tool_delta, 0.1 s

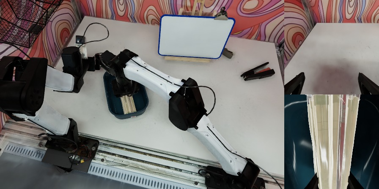R -72 691 409, -2 99 11, 97 -1 24, 42. L -252 624 576, 0 39 92, 100 8 -4, 91. Camera 716, 0 86 51, 100 0 0

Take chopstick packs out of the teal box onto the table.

R504498483502502500458 L500500500500500500500
